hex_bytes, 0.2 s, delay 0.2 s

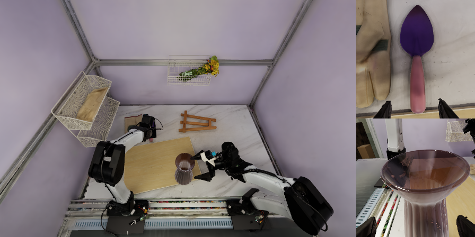R 87 712 274, -97 18 -13, -12 7 99, 92. L -186 798 535, -8 83 55, 99 0 13, 51. Camera 882, 0 77 64, 100 -1 0

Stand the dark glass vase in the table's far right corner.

7F68068897F281A7F500380080080080080080076F
